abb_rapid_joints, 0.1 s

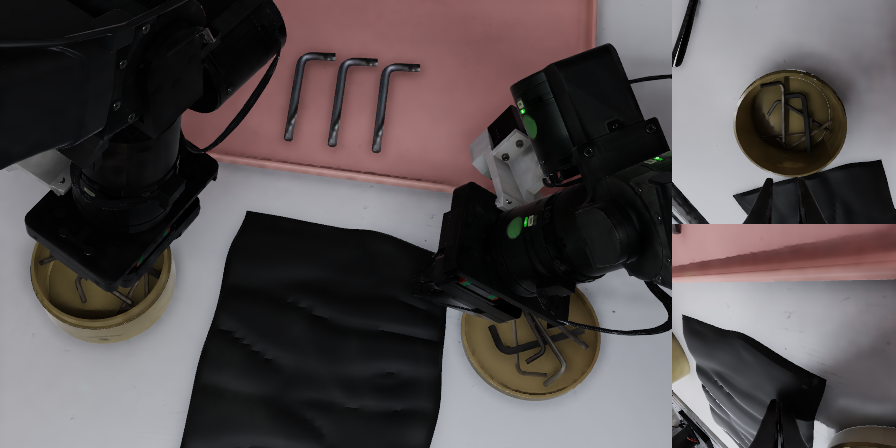R joints 24 101 50 -18 -27 41, 288 -87 18, 9 57 -81, -16 -80 -58, 0. L joints -36 110 87 -72 -7 -92, 282 122 81, -1 15 -99, 82 -56 -10, 15. Camera 3 1 701, 44 -3 -90, -1 -100 3
T_ROB_R: MoveAbsJ [24.2,100.8,50.4,-17.9,-27.4,40.7], vmax, fine, tool0;
T_ROB_R: g_MoveTo 0.0;
T_ROB_L: MoveAbsJ [-35.7,110.2,86.8,-71.8,-6.7,-92.0], vmax, fine, tool0;
T_ROB_L: g_MoveTo 15.3;

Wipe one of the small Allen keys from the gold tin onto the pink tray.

T_ROB_R: MoveAbsJ [24.6,101.1,50.4,-18.0,-25.8,40.8], vmax, fine, tool0;
T_ROB_L: MoveAbsJ [-35.7,110.2,85.6,-71.2,-6.8,-92.8], vmax, fine, tool0;
T_ROB_L: g_MoveTo 16.0;
